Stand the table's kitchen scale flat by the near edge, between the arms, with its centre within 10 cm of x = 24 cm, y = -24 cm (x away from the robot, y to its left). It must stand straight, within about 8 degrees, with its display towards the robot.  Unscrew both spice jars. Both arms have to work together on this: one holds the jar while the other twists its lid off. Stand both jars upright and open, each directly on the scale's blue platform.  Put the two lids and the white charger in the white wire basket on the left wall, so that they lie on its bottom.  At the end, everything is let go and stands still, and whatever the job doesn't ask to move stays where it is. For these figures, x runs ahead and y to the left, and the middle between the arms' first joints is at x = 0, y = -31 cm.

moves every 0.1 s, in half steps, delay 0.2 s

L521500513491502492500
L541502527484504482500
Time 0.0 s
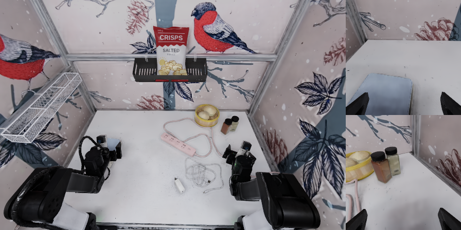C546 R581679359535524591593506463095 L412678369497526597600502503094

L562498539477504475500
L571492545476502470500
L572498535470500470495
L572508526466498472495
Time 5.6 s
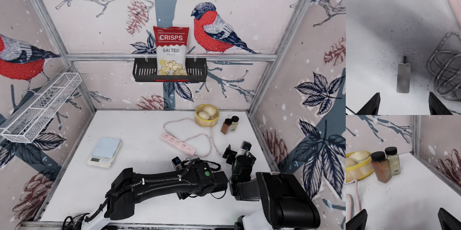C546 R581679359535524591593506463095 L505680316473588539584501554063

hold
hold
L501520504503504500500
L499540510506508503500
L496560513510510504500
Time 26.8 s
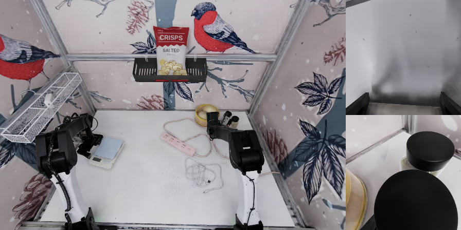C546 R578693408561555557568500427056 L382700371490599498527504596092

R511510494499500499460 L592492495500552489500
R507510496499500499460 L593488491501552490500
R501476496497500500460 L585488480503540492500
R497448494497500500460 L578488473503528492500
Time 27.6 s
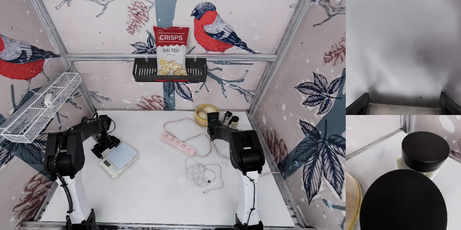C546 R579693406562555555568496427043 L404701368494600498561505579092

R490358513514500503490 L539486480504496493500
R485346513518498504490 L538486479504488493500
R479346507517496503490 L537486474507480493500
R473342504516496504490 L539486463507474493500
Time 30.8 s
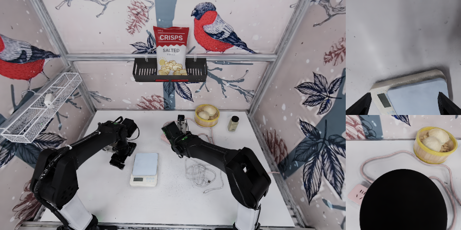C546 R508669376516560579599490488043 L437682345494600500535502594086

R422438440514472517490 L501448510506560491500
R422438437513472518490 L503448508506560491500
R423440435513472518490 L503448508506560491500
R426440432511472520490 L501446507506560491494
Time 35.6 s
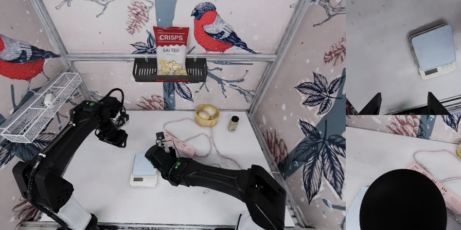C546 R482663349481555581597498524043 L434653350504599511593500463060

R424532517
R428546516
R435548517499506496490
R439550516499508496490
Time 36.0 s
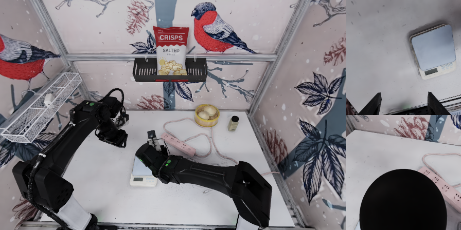C546 R471663351477554581596500527043 L434653350504599511593500463060

R442550516501508496490
R451560516501508496490
R462574516501508496490
R479578516501510496490
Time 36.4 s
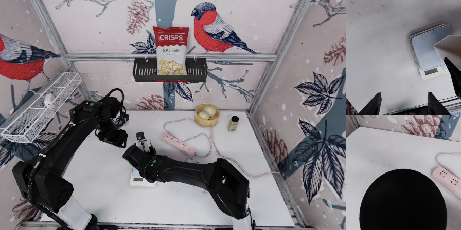C546 R458668352476555580596500528043 L434653350504599511593500463060

R489574517503510497490
R497560517506508500490
R500550517507508501490
R504538516507508501490
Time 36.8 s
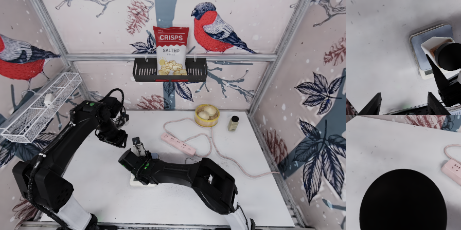C546 R454679353478557579596498528043 L433654350504599511593500463060

R511538511504508499490
R517540508501508493490
R518540507501508493490
R518540507501508493514
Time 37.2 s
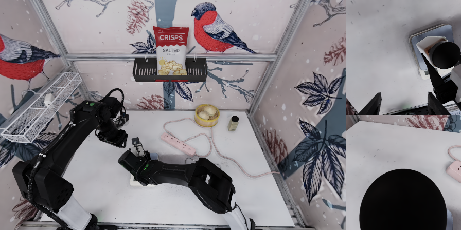C546 R452679354476554581596501527043 L433654350504599511593500463060

R518540507501508493513
R517538506500506492512
R516536501497504492500
R513534499494500492500
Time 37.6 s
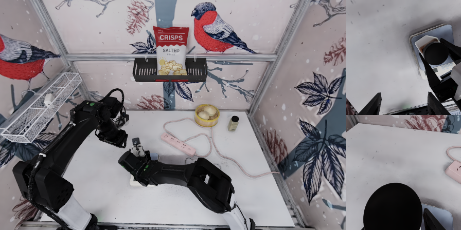C546 R452680355478552582597502525055 L434654350504599511593500463060

R511524497496500493500
R496516501507496499500
R480514506520492503500
R473512507533492504500
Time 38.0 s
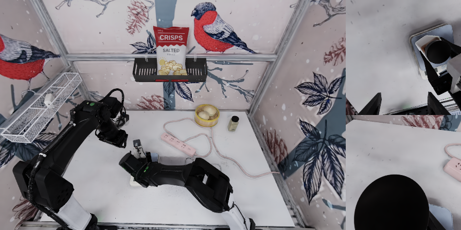C546 R453683355480553583597500524055 L434654350504599511593500463060

R469502509541490507500
R470482502548492511500
R473464496554494517500
R487452490555498518500
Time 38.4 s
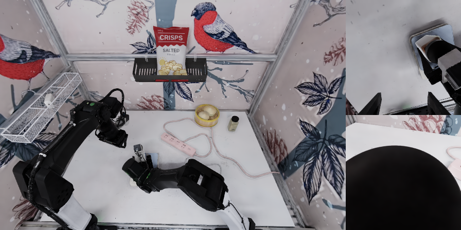C546 R453690356478543588597496526055 L434654350504599511593500463060

R500448486555500521500
R511444483548504520500
R518450479543504517500
R511460483530502510500 L520506508497500500500
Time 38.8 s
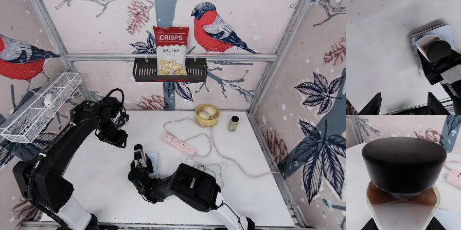C546 R453689355476519595597496526055 L434654350504599511593500463060

R503466489518500507500 L538512515494500500500
R497470494511500503493 L557516522493500501500
R494474494508498503493 L568512522494500503500
R493480496 L548500517
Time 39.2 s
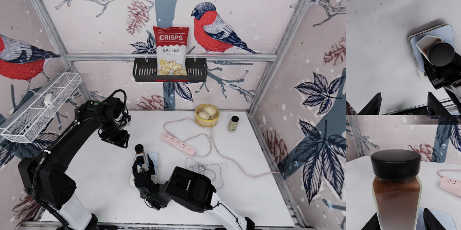C546 R455686353477506597597497523054 L436656351504600508593499463060

R491484494504498501460 L540496511499496501500
R491490494503496500460 L533496507
R491492494500496500460 L533498507497496503500
R493492496501496501460 L530500504
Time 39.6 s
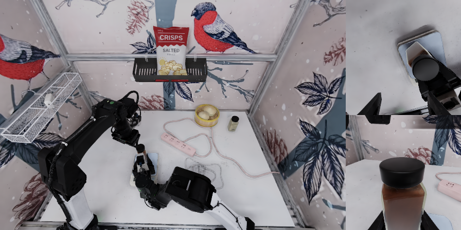C546 R456684353478503597597497522044 L445659354503600505593499462060

R493494496501496501460 L525500503
R493494496 L517496500
R494494497 L514494500500498503500
R497494500 L517494503
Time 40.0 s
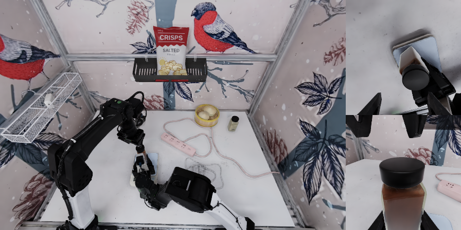C546 R455684353477503597597496523044 L450661355503600503593499463060

R499494501 L516496504499500504500
R499494501 L516498501
R499494501 L510494501
R499494501 L504492499
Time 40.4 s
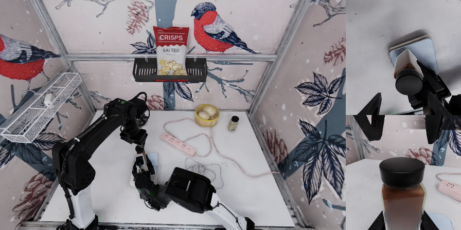C546 R455684353477503597597496523044 L453662355502600502593499463060

R499494501 L500488500
R500494503 L499488499
R500494503 L499488499
R500494503 L499488499
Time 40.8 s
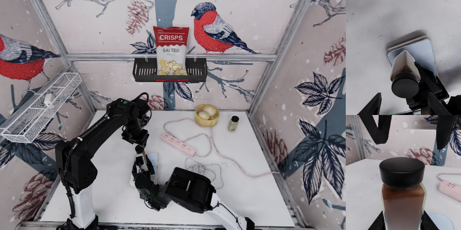C546 R455684352476503597597496524044 L454663355502600501593499464060

R501494501 L500490500
R501494501 L499494499
R501494501
R501496501
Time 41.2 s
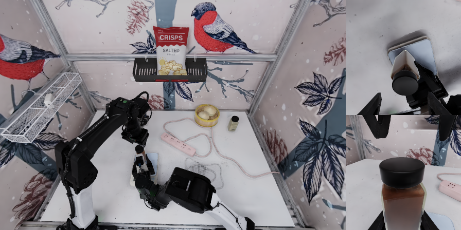C546 R455684352476503597597496524044 L454661356501600502593500463060

R501496501
R501496501
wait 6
L500522494496500501500
L501540487493500501500
L501552487493500501500
L503550492
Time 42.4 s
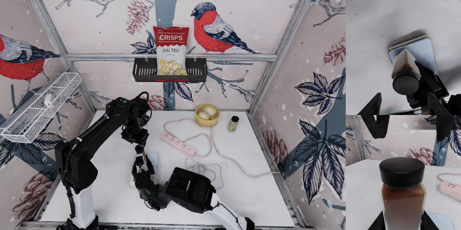C546 R455684352476503597597497524044 L454662355500600501593500463060

L504528501
L506510506504500496500
L506496506506500497460
L504494501504500496460
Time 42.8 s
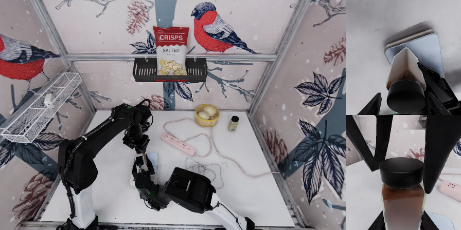C546 R455684352476503597597497524044 L453670353498600497593501463060

L501494501504500499460
L501494501504500499460
L501494501503500497460
L501494501504452499490
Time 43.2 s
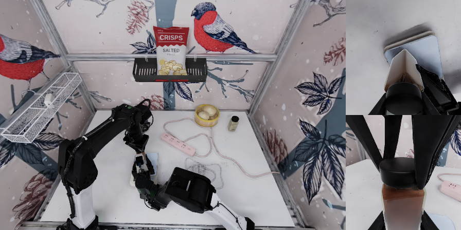C546 R454684352476503597597497524044 L454670353498600497593500463042

L501494501504404499490
L500496500504362499490
L500496500503338500490
L499496501503328500490
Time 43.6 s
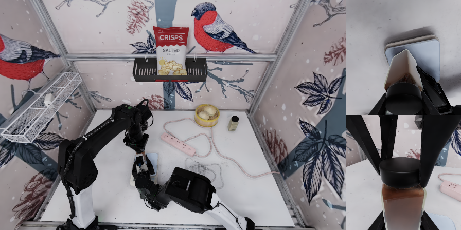C546 R454684352475503597597497525044 L454670353499600497599501484042

L497494503503324500490
L496494501501322501490
L496494501501322501490
L496492499501372501490
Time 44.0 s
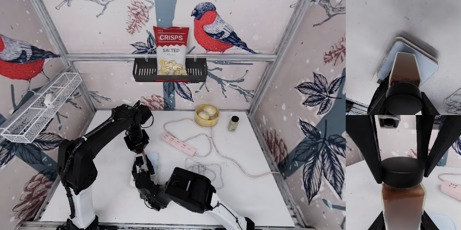C546 R454684352475503597597497525044 L455670353499600498581502559042

L496488499501420501490
L494478497500458503490
L492468497499478501490
L492456497499488501490
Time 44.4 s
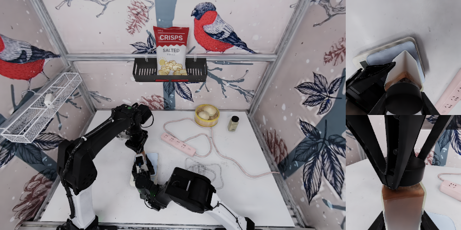C546 R455684352476503597597497525044 L455670354500600499534501594042

L492452497497494503490
L493468493496496504490
L489488486492498506490
L486508483489498509490
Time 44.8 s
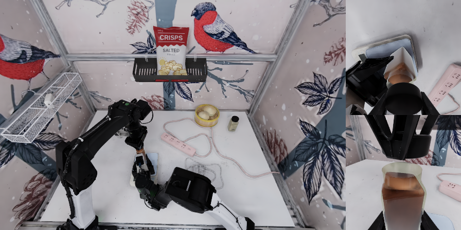C546 R455683353476503597597497524044 L456663356502600503528496596042

L487508485490500507490
L489508486490500507490
L487510487490500507490
L490508490492500506490
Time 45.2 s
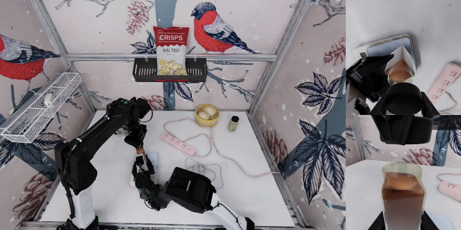C546 R455683353476503597597497524044 L456661355502600503527497596042

L494508494494500506490
L496504499
hold
L500496503
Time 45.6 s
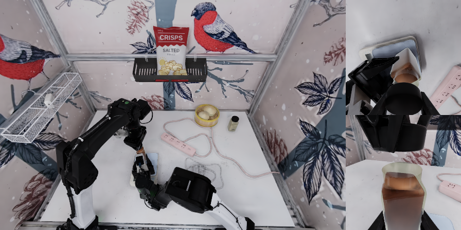C546 R455683353476503597597497524044 L454663353499600499527501596042

L503496503
L503496503
hold
hold
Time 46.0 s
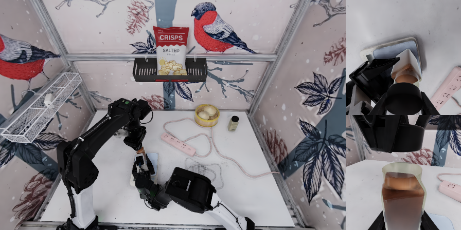C546 R455683353476503597597497524044 L454663353499600499527502596042

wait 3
R499504501 L479482504510500496490
R499506501 L456460510520500494490
R499508501 L446450512525502494490
R499508501500500500523 L435434523533504498490
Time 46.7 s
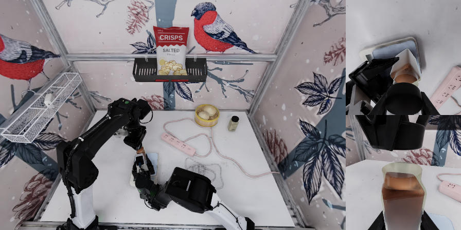C546 R455683353476503597597497524044 L454662354499600499527501596042

R500508500499500499523 L435432531535508507490
R499510499499500499521 L453452527527508507490
R500518500497500494500 L451456533526508511490
R501520499496500493500 L446446537528510514490
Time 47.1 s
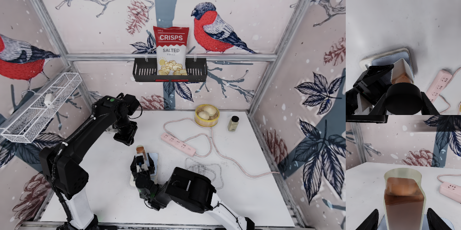C546 R455682353476501597597500524065 L444655357498599511527490596042

R504508479490500493500 L434434541533508518490
R507498456483500492500 L425426541533508521490
R512490439482500490500 L421422534533508524490
R514490429482500493500 L418418532531508528490
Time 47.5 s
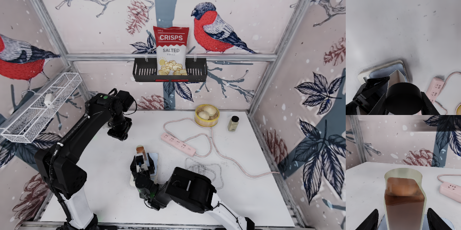C546 R455682352476503597597499524065 L436651362491598519530485594042

R519506432484502490500 L417420524528506528490
R528528438486504486500 L417416519527504530490
R532536439489506486500 L414416513526504531490
R532532439491506489500 L412414509524504532490
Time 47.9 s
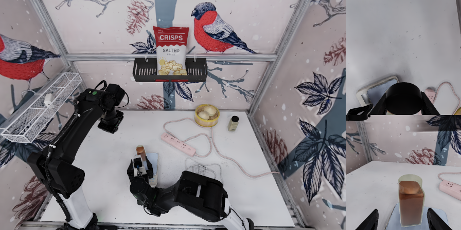C546 R454674342474508596596502526065 L425643367480593530534478591042

R527524456494504492500 L435430503521504524490
R534520474496506493500 L435428500520502525490
R544518487496508493500 L432424498520500528490
R551518488494508492500 L421414498521498532490
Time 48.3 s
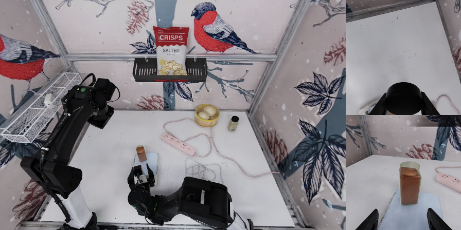C546 R456676334474512596596500526065 L414635369468588536538477590042

R540516491496506493500 L436426496519498524490
R535516510496506493500 L435424489517498525490
R536520530496506493500 L431420485517498528490
R540522542494506492500 L421412481517496534490
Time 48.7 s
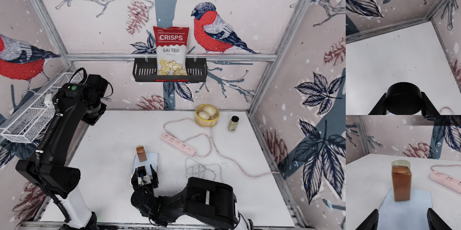C546 R461676333476513596597499525065 L406628370458582539540478589042

R533520535494504492500 L438424483516496527490
R530518535493502493500 L439420479516496527490
R527520532493498493500 L435418475514494528490
R531522539491498492500 L423412469514492531490
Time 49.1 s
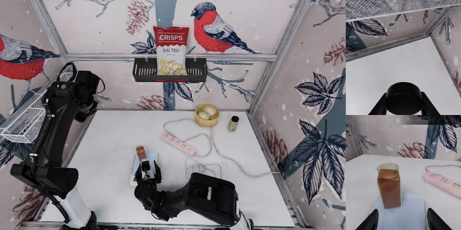C546 R465676340480514597598499520065 L397621369448575541541480589042

R541522555491500492500 L415412466513490530490
R547522563490500490500 L415416464511492528490
R551522565490500490500 L412424467510492524490
R554524562491498489500 L414432468509494523490
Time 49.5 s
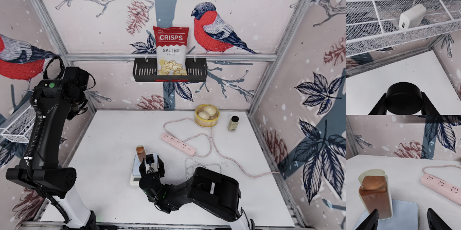C546 R469676348481516597598500519065 L386613366438567540539483590042

R555524558490498487500 L414436476511496517490
R555524555490496487500 L414442482511498514490
R555520552490496490505 L415446486513502510490
R557520551490496490505 L418452492514506506490
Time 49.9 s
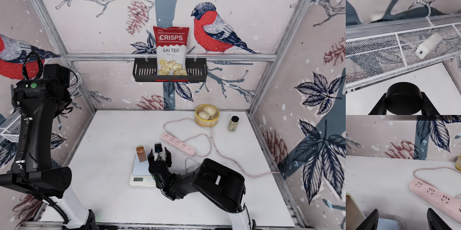C546 R478676360485519597599500516065 L372608362431563534535488593042

R560522548490496490500 L429458498514510503490
R561524546490496490500 L436458502516512504490
R564524544489496492500 L465464510516514504490
R564522541490496493500 L485468516514514503490
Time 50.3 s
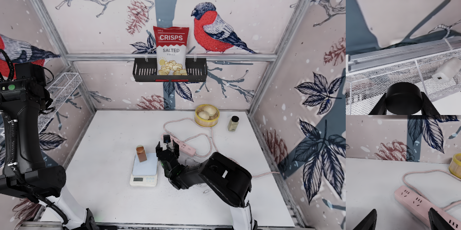C546 R488676370487521597599500514069 L357605358429562532532489594042

R567522538490496493500 L502472518513512504490
R568522534490496493500 L501472516513508504490
R569522532490494493500 L500474514513506504490
R569520529490494493500 L500474514513506504490
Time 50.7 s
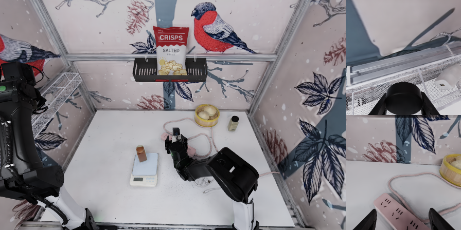C546 R500676380490523597599500511069 L354604357430562534535488593042

R571518525491494494500 L500478511513504504490
R571520522490494496500 L499480507511502503490
R571520519490494496505 L499486501508502503490
R571518517490496496505 L501490496
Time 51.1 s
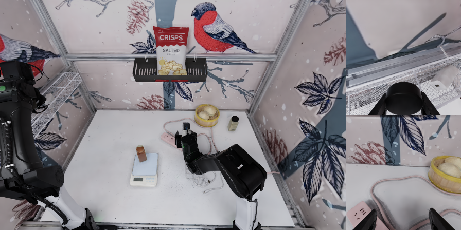C546 R512675387491524597600500509069 L354603359430561538537486592042

R572520512490496496500 L500494492
R572520510490494496500 L500496492
R575520507490494496500 L499502496
R575520504492494497500 L499508499
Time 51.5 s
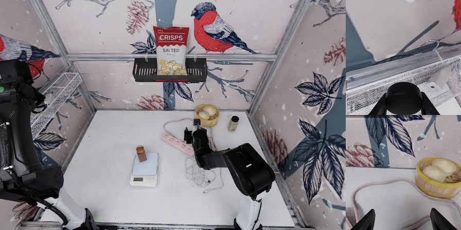C546 R526674392493525597600500507074 L354601360430558541538483591042

R574518500492494497500 L500508500
R571520497492494497500 L500506500
R571518494493494499500
R572516493493494499500
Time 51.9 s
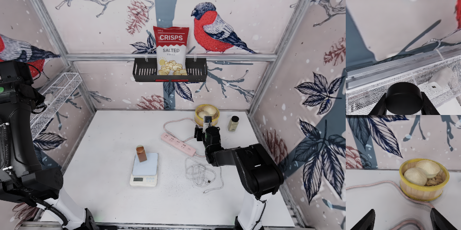C546 R540673395495526597600500505074 L354601359430559540538483591042

R573516488493494499500
R571514485494494497500
R569514481494494497505
R569516478493494499505
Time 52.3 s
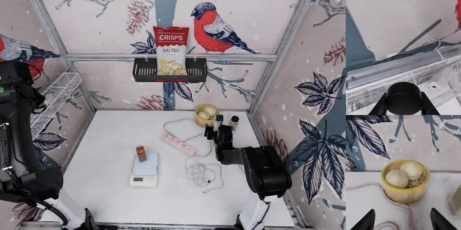C546 R555672396497525597600500503074 L354602359430559540538483591042

R569516476494494500500
R569514473494494500500
R565516469494494500500
R563514467494494500500
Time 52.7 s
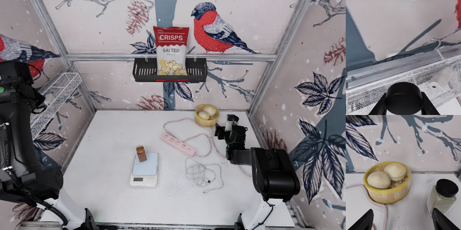C546 R569671395499524597600500501078 L354602359430559540538483591042

R562516469494494500500
R561520473496492501500
R535524479494492500500
R523536494494492500500
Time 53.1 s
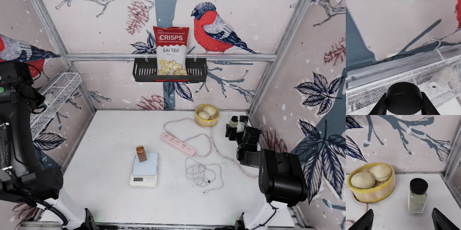C546 R583669392502523597600500498078 L354602359430559540538483591042

R513544507496492501500
R513550515496492501500
R514544517496494501500
R511534517
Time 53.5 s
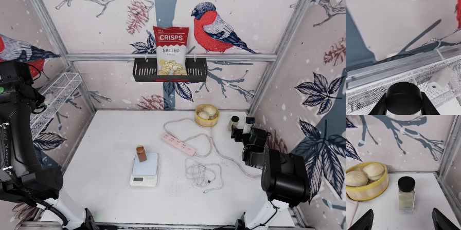C546 R589671391501523597600500499078 L354602359430559540538483591042

R502526518
R499530518
R497536517
R496538516
